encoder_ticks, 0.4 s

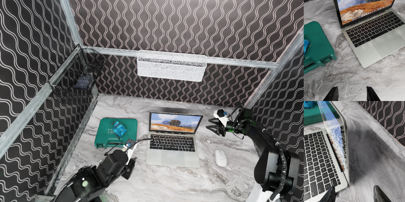R joints -8 115 88 -36 -60 -61, 468 -230 151, 35 82 -45, 92 -39 2, 49. L joints -44 40 44 -46 -14 -12, 200 173 203, 69 -31 -65, -42 -91 -1, 37. Camera -60 76 876, 67 5 -74, 11 -99 3
1955,3359,3052,1639,1367,1350,49,1551,2499,2546,1528,1889,1914,37

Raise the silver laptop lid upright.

1955,3358,3052,1644,1367,1350,50,1551,2499,2546,1528,1889,1914,36
